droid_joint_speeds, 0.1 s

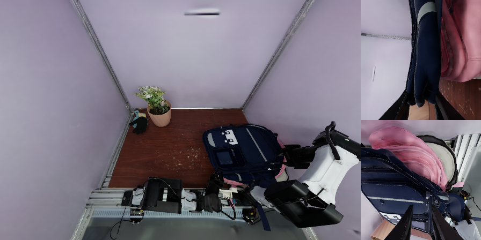R joints -52 73 83 -91 -8 38, 151 -455 236, 21 -3 -98, -98 0 -21, 31. L joints -94 120 52 63 -62 81, 115 -154 132, 85 -53 -5, -8 -3 -100, 35. Camera -51 61 790, 64 1 -77, 0 -100 -1

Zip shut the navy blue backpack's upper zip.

[0.00, 0.00, 0.00, 0.01, 0.00, -0.01, 0.65, 0.00, 0.05, -0.02, 0.17, -0.01, 0.10, 1.00]
